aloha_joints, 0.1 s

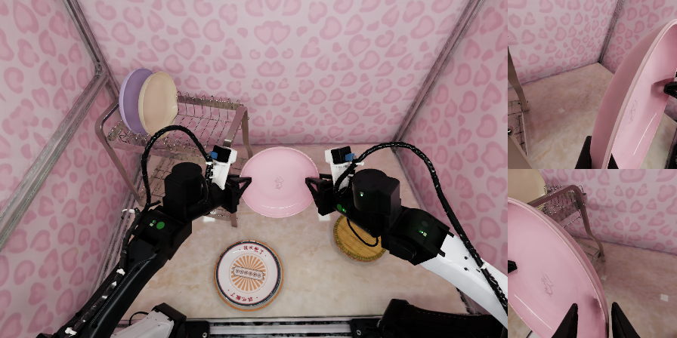R joints 47 62 72 -31 17 17, 274 -81 373, 81 47 -35, 43 -88 -17, 29. L joints -28 60 64 -21 20 -10, 288 87 359, 63 -72 -29, -67 -70 27, 9. Camera -116 64 895, 64 0 -77, -1 -100 -1
[-0.482, 1.050, 1.111, -0.359, 0.352, -0.169, 0.09, 0.825, 1.087, 1.256, -0.533, 0.292, 0.290, 0.31]

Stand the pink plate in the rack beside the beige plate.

[-0.484, 1.047, 1.117, -0.352, 0.345, -0.166, 0.00, 0.825, 1.081, 1.252, -0.529, 0.295, 0.287, 0.32]
